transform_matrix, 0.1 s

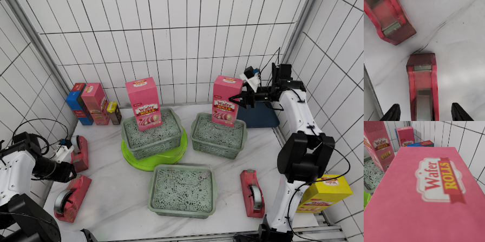R 491 -253 296, 44 83 -34, 88 -47 -2, 61. L 255 425 140, 23 -6 -97, -22 -97 1, 57. Camera -94 -15 818, 66 -2 -75, -6 -100 -2
right matrix: 0.182 0.881 0.437 0.491 0.292 -0.473 0.831 -0.253 0.939 -0.024 -0.343 0.296; gripper: 0.061
left matrix: 0.948 -0.223 0.228 0.255 -0.215 -0.975 -0.058 0.425 0.235 0.006 -0.972 0.140; gripper: 0.057

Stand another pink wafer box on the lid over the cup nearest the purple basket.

right matrix: 0.132 0.919 0.372 0.484 0.255 -0.394 0.883 -0.246 0.958 -0.022 -0.287 0.287; gripper: 0.050
left matrix: 0.948 -0.222 0.227 0.254 -0.214 -0.975 -0.059 0.425 0.234 0.007 -0.972 0.140; gripper: 0.056
